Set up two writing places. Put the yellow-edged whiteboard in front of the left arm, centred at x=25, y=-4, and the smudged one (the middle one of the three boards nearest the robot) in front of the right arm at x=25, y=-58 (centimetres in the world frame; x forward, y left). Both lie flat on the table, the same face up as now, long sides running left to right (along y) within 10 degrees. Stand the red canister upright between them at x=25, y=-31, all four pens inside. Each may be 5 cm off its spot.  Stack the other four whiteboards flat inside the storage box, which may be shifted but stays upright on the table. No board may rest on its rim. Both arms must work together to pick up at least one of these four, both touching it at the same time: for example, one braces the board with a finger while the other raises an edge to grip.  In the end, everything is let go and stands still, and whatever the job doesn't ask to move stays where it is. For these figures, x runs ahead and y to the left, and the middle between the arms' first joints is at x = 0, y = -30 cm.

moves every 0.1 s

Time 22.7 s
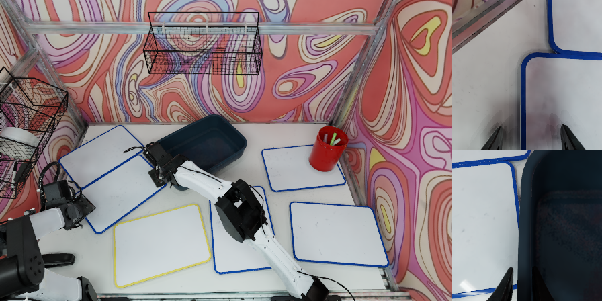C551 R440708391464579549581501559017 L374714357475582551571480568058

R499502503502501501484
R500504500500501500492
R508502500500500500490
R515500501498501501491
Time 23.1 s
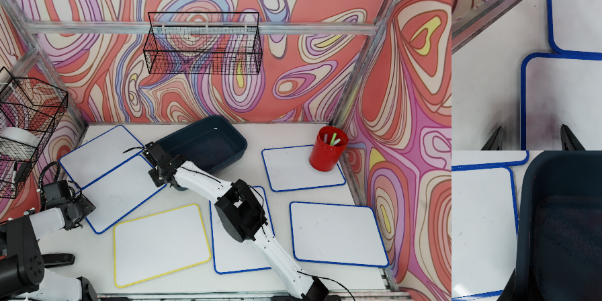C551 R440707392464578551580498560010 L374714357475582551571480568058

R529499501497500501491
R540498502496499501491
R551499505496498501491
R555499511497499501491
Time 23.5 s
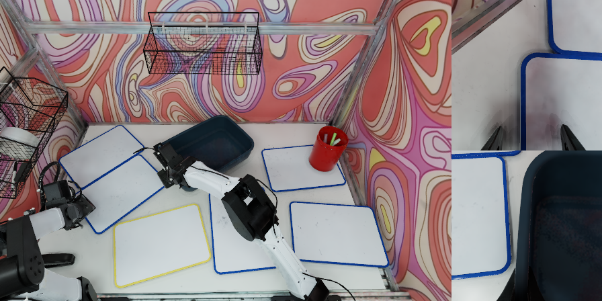C551 R450707391463578550579498562010 L374714357475582551571480568058

R549502509498499501491
R540504505497498501491
R524504500497497501491
R513504499497497501491
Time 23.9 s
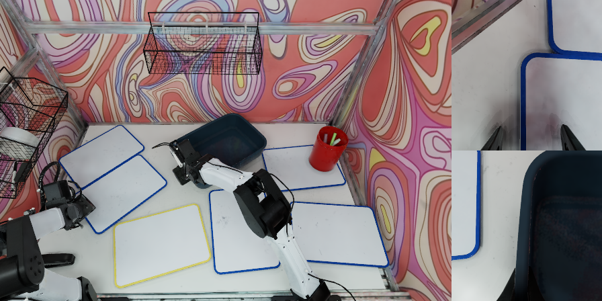C551 R460708393463578550579498562010 L374714357475582551571480568058

R508503498497498501514
R508504498497498501500
R508504498497499501500
R507501498498499500489
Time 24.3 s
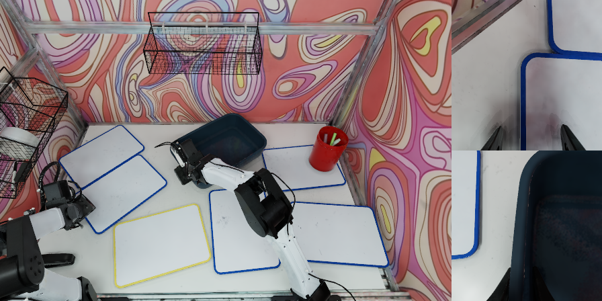C551 R461708394461578549578500562022 L374714357475582551571480568058

R506501497498499499489
R505501496498499499493
R507502496
R507503497
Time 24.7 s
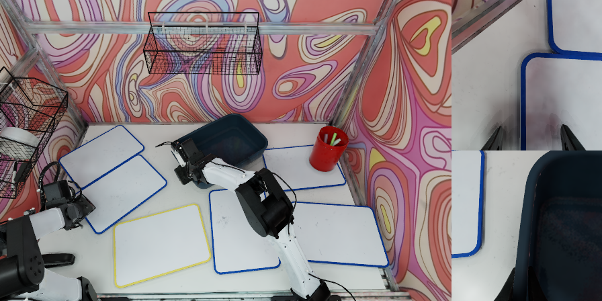C551 R460708393459578548577502563013 L374714357475582551571480568058

R507503498499501497500
R505502499499501498516
R505502499499501498516
R503489500500501498519
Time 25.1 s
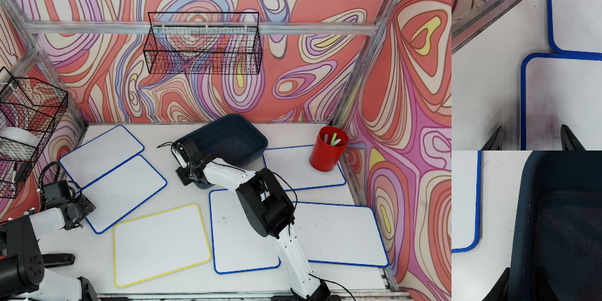C551 R462709392460579546578502563029 L374714357475582551571480568058

R500476501501500499510
R499461502502500500511
R496445506504500502506
R492442509506500504500
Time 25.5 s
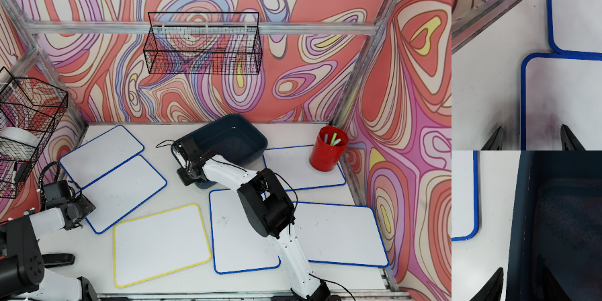C551 R464707390465584542578502563042 L374714357475582551571480568058

R491444511508500506500
R492457510507500505500
R493468509507500505500
R492472510507500505500
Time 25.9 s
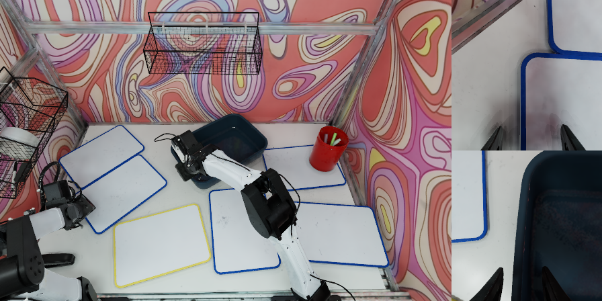C551 R464701390464584542578502563042 L374714357475582551571480568058

R492473511507500505500
R491473511507500505500
R491472511508500506500
R491474510507500505500
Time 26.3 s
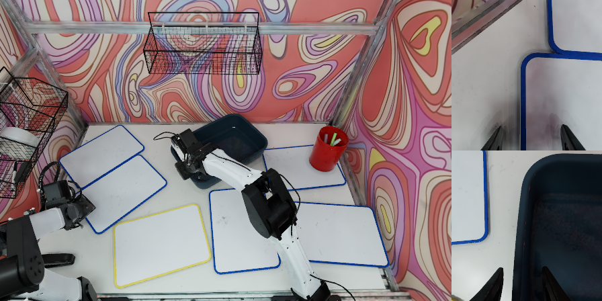C551 R463699391464582543578502563042 L374714357475582551571480568058

R493480508506500504500
R494485506505500503500
R496492503503500502500
R498497501
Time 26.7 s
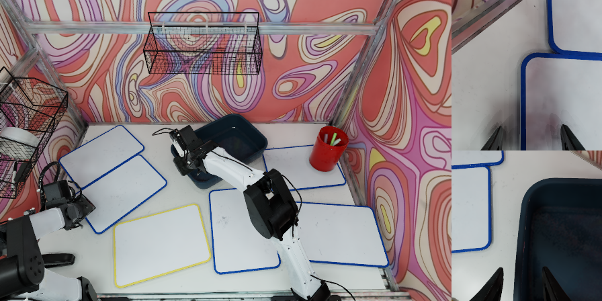C551 R462694393461579547578501562042 L374714357475582551571480568058

hold
R499502499
R499502499
R499502499
R500502499
R500502499
R500502499
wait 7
R489501500500499501500
R476500500
R462500501500499504500
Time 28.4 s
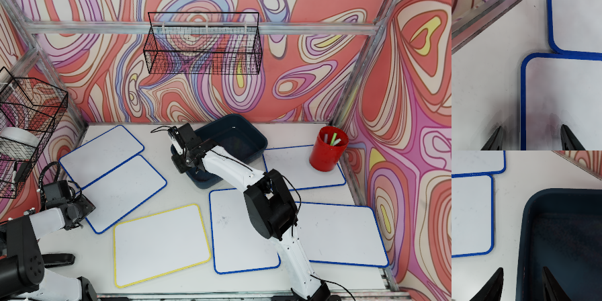C551 R459690395459576550578501563042 L374714357475582551571480568058

R453509499499498504500
R453524494496498503500
R467530494494499501500
R469533496494499502516
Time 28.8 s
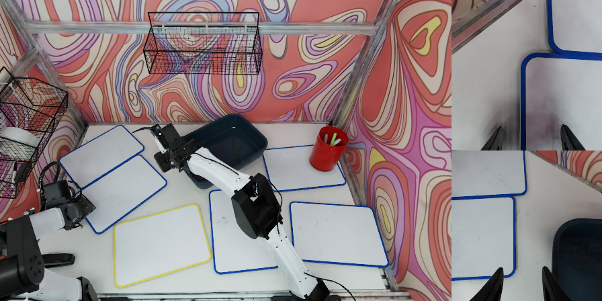C551 R445688395453572551575503566042 L374714357475582551571480568058

R466532498495499505516
R458532500497498508508
R464530497497498506500
R471537496497497507508
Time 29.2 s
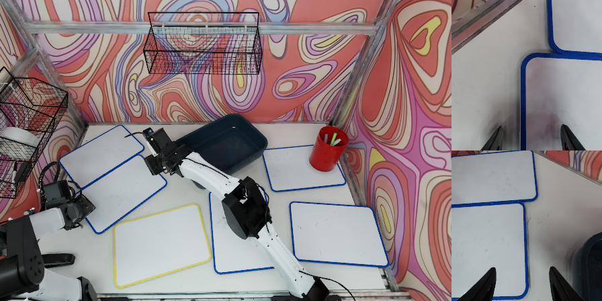C551 R435694396448569550574507567059 L374714357475582551571480568058

R478539497497497508508
R482540500498497509505
R484542500498497508500
R486540500498497507500
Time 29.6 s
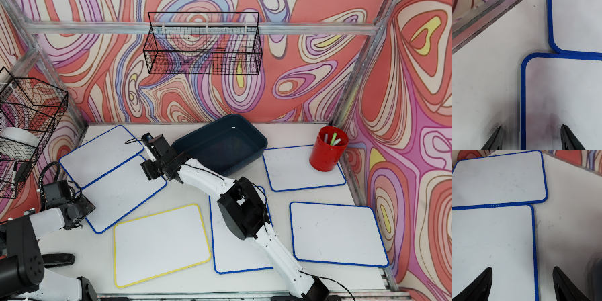C551 R431700396442565550572512569065 L374714357475582551571480568058

R489534499497498505500
R494532498497499504500
R497531498497499503500
R499533497496499502500
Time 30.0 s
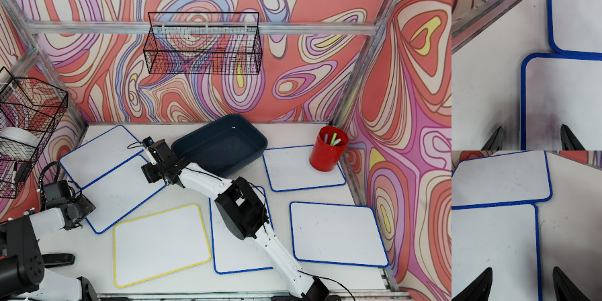C551 R429704396439562549571514569065 L374714357475582551571480568058

R499529497497499502500
R499527498497499502500
R500528497497499501500
R500526497497499501500
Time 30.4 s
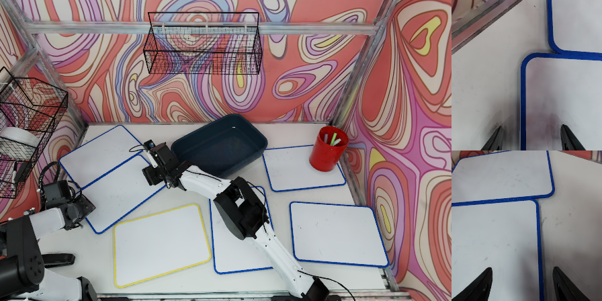C551 R429707395438561549570515570065 L374714357475582551571480568058

R500524498497499501500
R500521498496499501500
R500519498496499500500
R501520498496499500500
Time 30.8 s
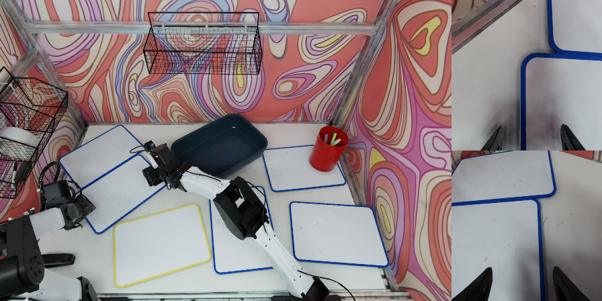C551 R429707395437560549569515570065 L374714357475582551571480568058

R501521498496500500500
R502520499496500499500
R503519499497500499500
R503515499497500499500
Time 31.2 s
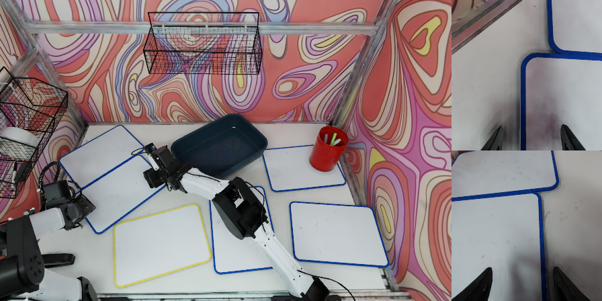C551 R429712395437562547569517570065 L374714357475582551571480568058

R502506500
hold
R499496500
R498496500
R499496500
R499496500
R499496500
R499497500
R499497500
R499497500
R499497500
R499497500
R499497500
R499497500
R499497500
R499497500
R499497500
R500501501 L502501495499500499500
R500505502 L505501491497500498500
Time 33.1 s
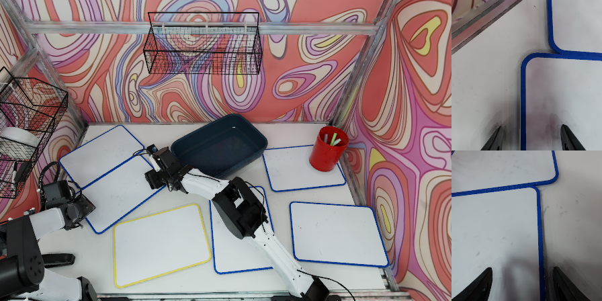C551 R429713395437562546569518570065 L374714357475582551571480568058

R500513502500500499500 L508503486495500497500
R501522501499500498500 L510506481493500496500
R502530499497500496500 L511509480492500496500
R504535497496501495500 L510512481492500496500
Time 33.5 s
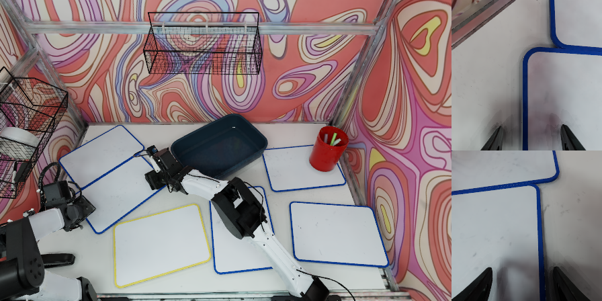C551 R429715395437562546569518570065 L374714355475584549570481568058

R505536496495501495500 L510515482492500496500
R507542493493501493500 L511518480491500495500
R510549492491501492500 L512521478491500495500
R512556489490501490500 L513524476490500494500
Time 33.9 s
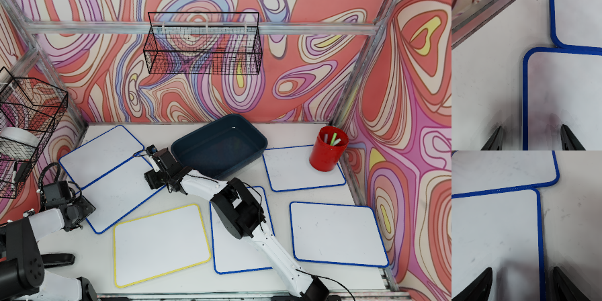C551 R428715396436560547569518570065 L374714355475583549570480568058

R516562486488501488500 L514525474489500494500
R518567483487500487500 L515526472487500493500
R520567482487500487500 L515525471487500493500
R520567481486501486500 L515523471487500493500
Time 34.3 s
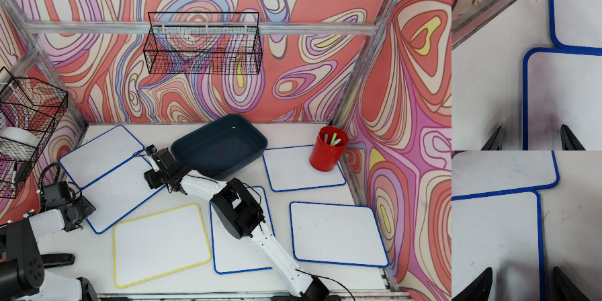C551 R427715397435559548569518570065 L374714355475583550570480568058

R520566480486500486500 L516521471488500493500
R520566481486500486500 L516521470487500493500
R521566481486501486500 L516520470487500493500
R521566480486500486500 L516520471487500493500
R521566480486500486500 L515520471487500493500
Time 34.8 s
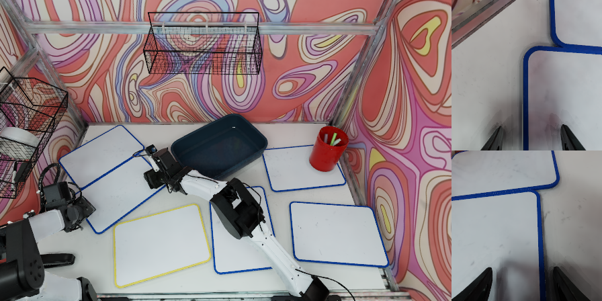C551 R427715397435559548569518570065 L375714355475583550570480568058

R521566480486501486500 L515520472488500493500
R521566480486500486500 L515520472488500493500
R520563481487500487500 L515519473488500494500
R520561481487501487500 L515519474488500494500
R512549483490500490500 L515515481491500495500
R508539485493500492500 L515511486492500496500
R507536487493500493500 L514510488493500496500
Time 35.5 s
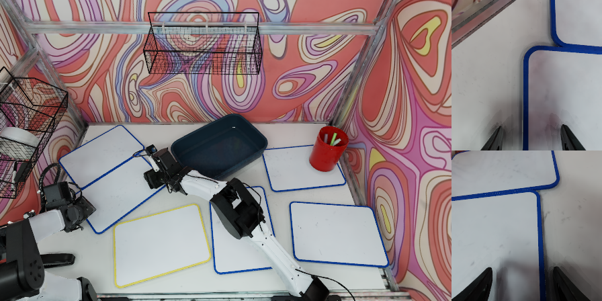C551 R427715397435559548569518570065 L375714355475583549570480569058

R502533483494500494500 L518509494494500496500
R497531480494499494500 L521507499495501496500
R496530479494499494500 L521507500495501495500
R494529478494497495500 L517506500496501495500
